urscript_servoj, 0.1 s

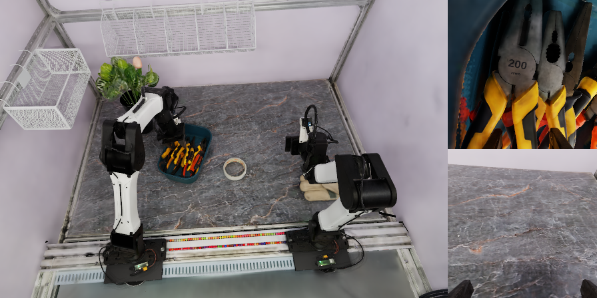R joints -1 88 20 45 0 -4, 384 -312 77, 92 -2 -39, 0 -100 6, 88. L joints -15 127 107 -78 15 -12, 371 164 60, -22 -22 -95, 1 -97 22, 36. Camera -178 8 898, 53 -2 -85, -6 -100 -1
servoj([-0.0147, 1.5342, 0.3560, 0.7777, 0.0000, -0.0634]) # right
rq_move(0) # right
servoj([-0.2555, 2.2215, 1.8633, -1.3591, 0.2689, -0.2158]) # left
rq_move(151) # left

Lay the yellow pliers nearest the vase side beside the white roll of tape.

servoj([-0.2551, 2.2122, 1.8596, -1.3573, 0.2693, -0.2158]) # left
rq_move(163) # left
